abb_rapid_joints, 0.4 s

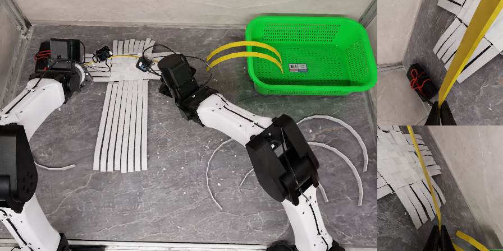R joints 39 131 95 2 20 -38, 520 41 101, 82 23 -53, 56 -50 66, 1. L joints -3 113 78 -15 -15 57, 517 319 98, 64 23 -73, -57 -50 -65, 1. Camera 4 -2 859, 40 -1 -92, 0 -100 1
T_ROB_R: MoveAbsJ [38.7,130.8,95.1,1.5,19.6,-37.7], vmax, fine, tool0;
T_ROB_R: g_MoveTo 0.6;
T_ROB_L: MoveAbsJ [-3.0,113.3,78.2,-14.7,-14.9,57.4], vmax, fine, tool0;
T_ROB_L: g_MoveTo 0.7;

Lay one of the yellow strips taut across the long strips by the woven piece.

T_ROB_R: MoveAbsJ [35.2,130.8,97.3,-11.9,19.1,-64.2], vmax, fine, tool0;
T_ROB_R: g_MoveTo 0.0;
T_ROB_L: MoveAbsJ [-0.4,111.1,67.0,2.6,-25.7,88.0], vmax, fine, tool0;
T_ROB_L: g_MoveTo 0.0;
